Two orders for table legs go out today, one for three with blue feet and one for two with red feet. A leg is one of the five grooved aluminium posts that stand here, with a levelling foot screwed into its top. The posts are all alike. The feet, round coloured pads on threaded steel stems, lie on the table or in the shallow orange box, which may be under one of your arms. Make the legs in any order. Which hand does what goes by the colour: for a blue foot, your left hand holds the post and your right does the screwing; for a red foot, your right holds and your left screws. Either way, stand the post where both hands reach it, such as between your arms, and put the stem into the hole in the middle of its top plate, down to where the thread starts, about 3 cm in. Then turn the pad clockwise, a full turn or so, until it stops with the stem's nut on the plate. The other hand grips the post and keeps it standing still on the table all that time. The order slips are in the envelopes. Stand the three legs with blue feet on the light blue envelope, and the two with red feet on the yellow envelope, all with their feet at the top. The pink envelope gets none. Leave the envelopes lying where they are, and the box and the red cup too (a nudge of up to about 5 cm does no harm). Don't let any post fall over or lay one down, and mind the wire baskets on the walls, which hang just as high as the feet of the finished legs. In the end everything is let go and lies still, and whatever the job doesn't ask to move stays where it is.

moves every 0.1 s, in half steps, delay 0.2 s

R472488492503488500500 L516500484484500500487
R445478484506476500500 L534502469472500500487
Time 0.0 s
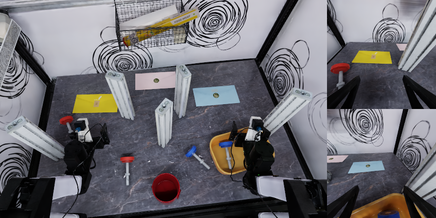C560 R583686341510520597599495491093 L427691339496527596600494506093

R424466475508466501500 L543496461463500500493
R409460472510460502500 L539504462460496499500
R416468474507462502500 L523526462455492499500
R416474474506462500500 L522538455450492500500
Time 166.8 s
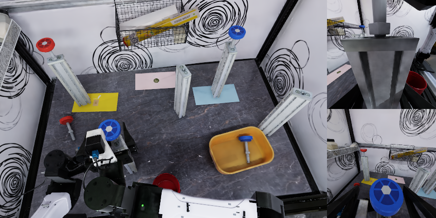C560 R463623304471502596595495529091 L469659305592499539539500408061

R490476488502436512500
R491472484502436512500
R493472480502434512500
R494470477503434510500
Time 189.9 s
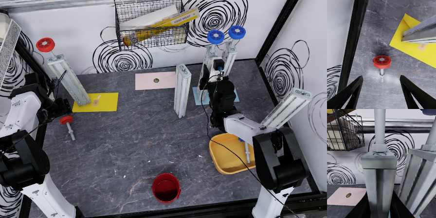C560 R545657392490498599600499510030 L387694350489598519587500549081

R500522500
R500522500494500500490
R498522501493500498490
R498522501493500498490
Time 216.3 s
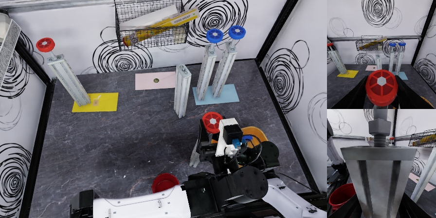C560 R530659310405496530530497595061 L532619312484502599599500516058

R500510500 L496512501
R500510500 L496512501
R500510500 L496512501
R500510500 L496512501
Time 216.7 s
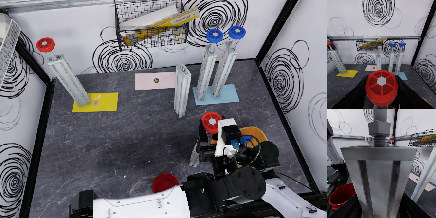C560 R530659310405496530530497595061 L532619312484501599599498516058

R500510500 L497512500
R500510500 L498512501
R502510499 L498512501
R502510499 L500512500
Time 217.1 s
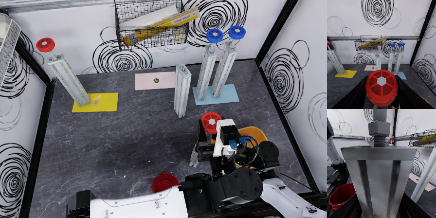C560 R530659310405496530530497595061 L532619311486502599599498514058

R502510499 L500512500
R502510499 L511510501501514504490
R502510499 L523508502501532504490
R502510499 L524506501501544504490
R502510499 L524504501501552504490
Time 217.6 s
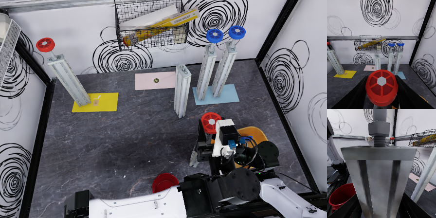C560 R530659310405496530530497595061 L532620311487501599599497513058

R502510499 L524504498501558504490
R499510498 L525502495501560504490
R499510498 L525502495501560504490
R500510500 L525502492501562504490
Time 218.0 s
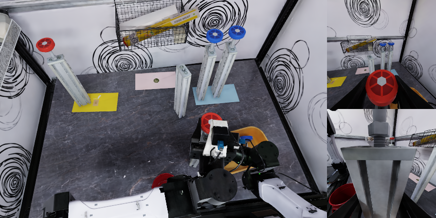C560 R530659310405496530530497595061 L532620311512501599599497488058

R503510500 L525502489501564504490
R503510500 L525500487501564504490
R502510499 L524500485501564504490
R499510498 L523500484501564504490
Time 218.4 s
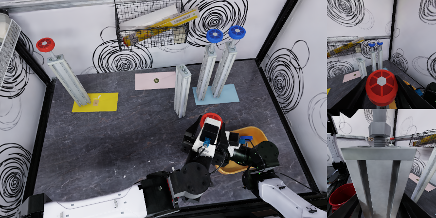C560 R530659310405496529530497595061 L533620311539501592592498461058

R499510498 L521500482503566503490
R502510499 L520500480503566503490
R502510499 L520500478503568503490
R502510499 L519500476503568503490
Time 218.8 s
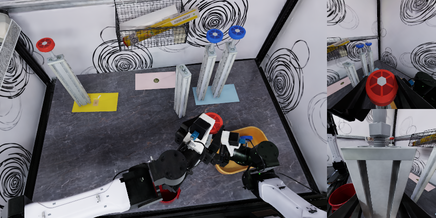C560 R530659310405496530530498595061 L534620311562500578578498438058

R500510497 L517500473501568504490
R500510497 L515500472500568503490
R499510496 L513500468501568502490
R499510496 L511500467501570502490
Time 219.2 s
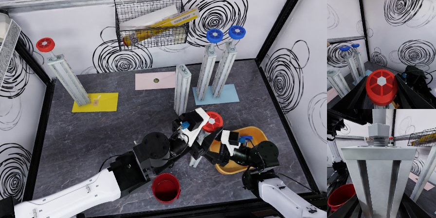C560 R530659311405496531531498595061 L534620311582501558558499418058

R499510496 L509500467501570502490
R502510496 L510500468501570502490
R502510496 L511500470500570503490
R502510496 L510500471500570503490
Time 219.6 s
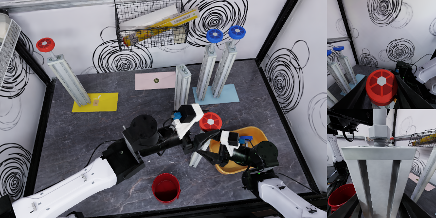C560 R529659310405496530530497595061 L534620310593500536536499407058

R502510496 L508500469500570503490
R502510496 L506500469500570503490
R500510494 L501500467500570503490
R500510494 L500500469500570503490
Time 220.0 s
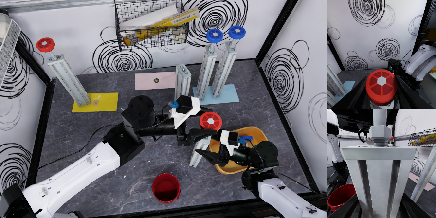C560 R530659310405496531531498595061 L534620310600501505505500400058

R500510494 L496500470500570503490
R500510494 L494500471501570502490
R500510494 L495500475501564502490
R500510494 L497500481500558500490
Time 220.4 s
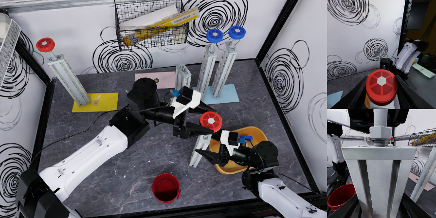C560 R530659310405496531531498595061 L534620309597501476476499403058

R500510494 L500500487500552500490
R500510494 L501500489500540500490
R500510494 L501500489500526500490
R499510493 L499498490500514500490
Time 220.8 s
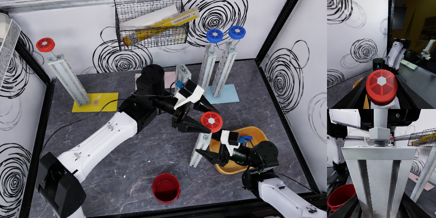C560 R530659311405496531531498595061 L534621309588501453453499412058

R499510496 L499498490502510499490
R499510496 L499498493502510499490
R499510496 L499498493502510499490
R499510496 L499498493500508500490
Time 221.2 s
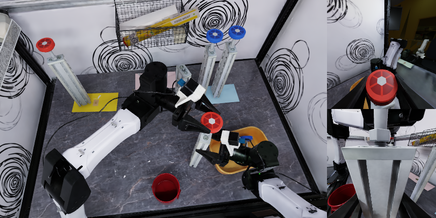C560 R530659310405496531531498595061 L534621308586501449449499414058

R500510497 L500498494
R500510497 L502498496
R500510497 L502498496
R500510497
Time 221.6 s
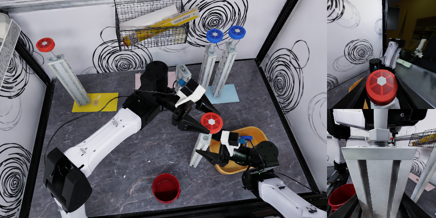C560 R530659310405496530530497595061 L534621308584501446446499416058

R500510497
R500510497
R500510497 L502496499
R500510497 L502494499
R500510497 L502494499500500500536
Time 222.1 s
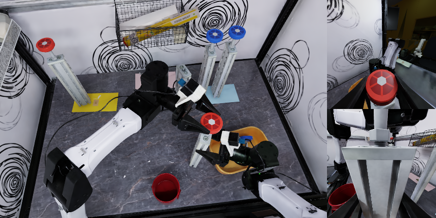C560 R530659310405496530530497595061 L534621308584501446446499416058

R500510497 L502494499500500500536
R502510499 L498494501502498499525
R502510499 L496496511504494499500
R500510497 L496498517506492498500
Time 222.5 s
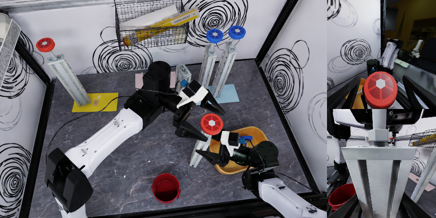C560 R530659310405496530530497595061 L535620306582501443443497418092

R500510497 L497496515507494496500
R502510499 L505500522505478496500
R500510497 L511502532503462497500
R500510497 L510502531502448499500
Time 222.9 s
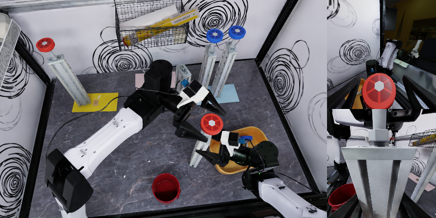C560 R530659310405496530530497595061 L535619305582501443443497418092

R500510497 L502482522505442496500
R500510497 L495462509509438492500
R502510499 L494456508511438491500
R500510497 L496462508509438492500
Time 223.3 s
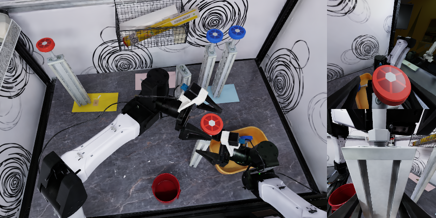C560 R530659310405496530530497595061 L537625310593503463463493407092

R500510497 L499472511508438494500
R500510497 L497482518503436495500
R502510499 L493482519503436495500
R500510497 L488478520505436493500
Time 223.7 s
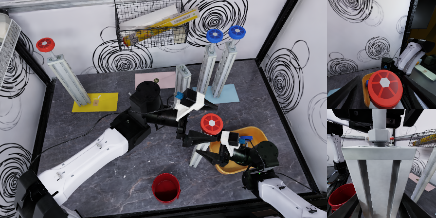C560 R530659310405496530530497595061 L536622309599503489489497401092

R500510497 L485474520505434493500
R500510497 L483472520505434493500
R500510497 L481474521505434493500
R502510499 L477478522504432492500
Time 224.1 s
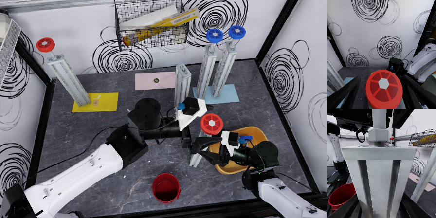C560 R530659310405496530530497595061 L537622310599505516517498401092

R500510497 L475484523502432493500
R500510497 L472484523502432493500
R500510497 L470480523502432493500
R500510497 L464478522502430490500
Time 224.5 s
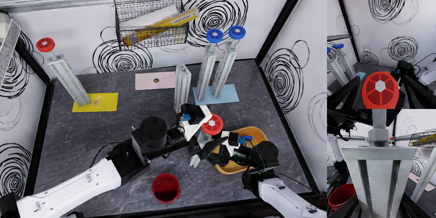C560 R530659310405496530530497595061 L537622310590505543543500410092

R500510497 L461478519502430490500
R500510497 L460478521502430490500
R500510497 L463478521502430490500
R500510497 L466478521502430490500
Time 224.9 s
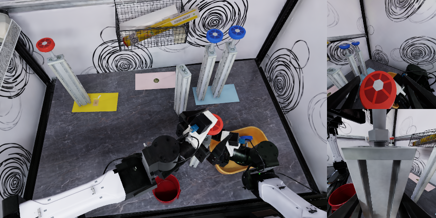C560 R530659310405496530530497595061 L536622310574505567567501425092

R500510497 L469478519502430490500
R502510499 L466478515501432489500
R500510497 L465478514501432489500
R500510497 L465482511501432489500
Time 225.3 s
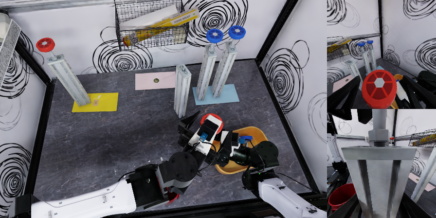C560 R530659310405496530530497595061 L535622311552504585585503448092

R500510497 L467486507502432490500
R500510497 L467492501502432493484
R502510499 L467494499502434493484
R500510497 L473492499500440494491
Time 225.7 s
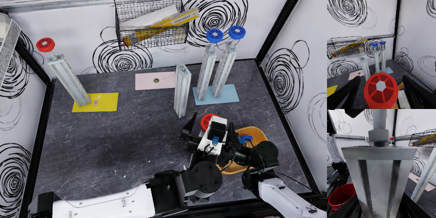C560 R530659310405496530530497595061 L534620312528503596596502472092

R500510497 L480492498500446494500
R500510497 L487494497500450497500
R500510497 L489500493500464500500
R500510497 L488506492500478503500
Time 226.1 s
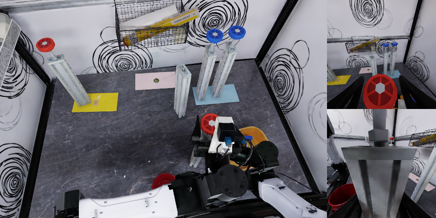C560 R530659310405496530530497595061 L533619313498501600600499502077

R500510497 L486504493500488503500
R502510499 L489498493500492500500
R500510497 L493502495
R500510497 L495504494
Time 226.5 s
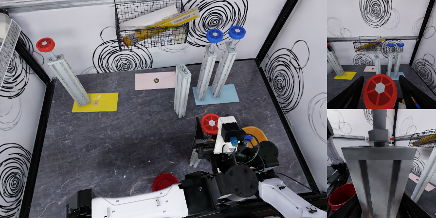C560 R530659310405496530530497595061 L532619313487501599599499513077

R500510497 L499504496
R500510497 L502504496
R500510497 L502504499
R500510497 L502504499
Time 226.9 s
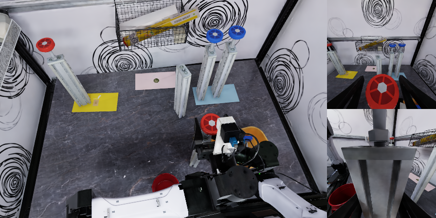C560 R530659310405496530530497595061 L531619312485501599599498515077

R502510499 L503504500
R500510497 L503504500
R500510497 L501504502
R500510497 L501504502
R500510497 L503504500
R500510497 L500504500
R500510497 L500504500
R500510497
R500510497
R500510497
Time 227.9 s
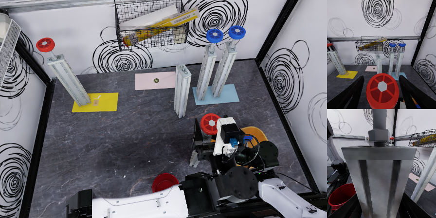C560 R530659310405496530530497595061 L531619312485501599599499515077

R500510497
R502510499 L500500500500500500463
R500510497 L500500500500500500463
R500510497 L500500500500500500481
R502510499 L500500500500500500483
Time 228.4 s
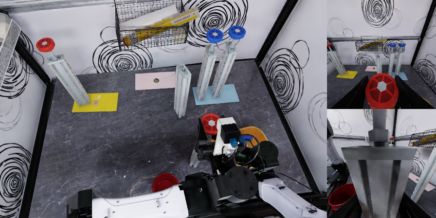C560 R530659310405496530530497595061 L531619312485501599599499515058

R502510499 L500502500500500500482
R500510497 L500502500500500500482
R500510497 L513502500500518500490
R500510497 L524502501500534500490
R500510497 L524502498500548500490
R502510499 L526502497500558500490
R502510499 L526504497500562500490
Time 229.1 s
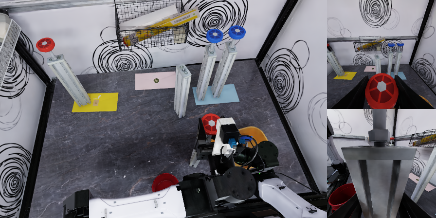C560 R530659310405496530530497595061 L532619312491501600600499509058

R500510500 L527504495500564500490
R500510500494500500490 L526504494500566500490
R501510502494500500490 L526504491500566500490
R501510502494500500490 L528504487500568500490
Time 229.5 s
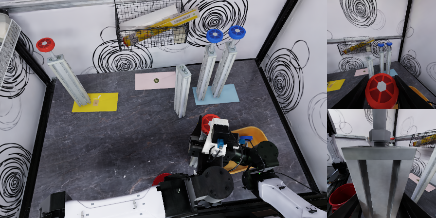C560 R530659310404496529529497596061 L533619312513501599599500487058

R501510502494500500490 L527502485499568498490
R501510502494500500490 L526502484499568498490
R500510500494500500490 L524502482499570498490
R500510500 L525502479499570498490
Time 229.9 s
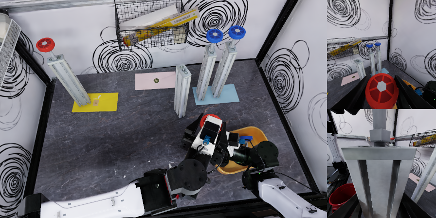C560 R530659310404496529529497596061 L534619312543500590590500457058

R500510500 L522502476497570500490
R500510497 L521502475497570500490
R500510497 L518502472497570500490
R499510496 L516502469497570500490
